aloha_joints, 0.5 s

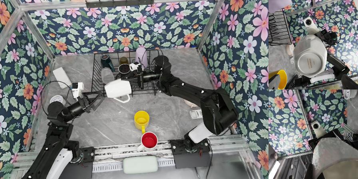R joints 29 87 53 34 -65 106, 264 19 300, -7 100 -2, -26 -3 -97, 7. L joints -10 33 14 26 52 -80, 203 133 267, 46 -88 5, -27 -8 96, 94. Camera -162 -8 885, 53 -3 -85, -8 -100 -2
[-0.181, 0.584, 0.249, 0.458, 0.903, -1.392, 0.99, 0.508, 1.513, 0.919, 0.595, -1.129, 1.844, 0.07]

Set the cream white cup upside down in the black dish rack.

[-0.490, 0.890, 0.376, 0.568, 0.568, -1.331, 1.00, 0.510, 1.508, 0.918, 0.584, -1.115, 1.842, 0.00]
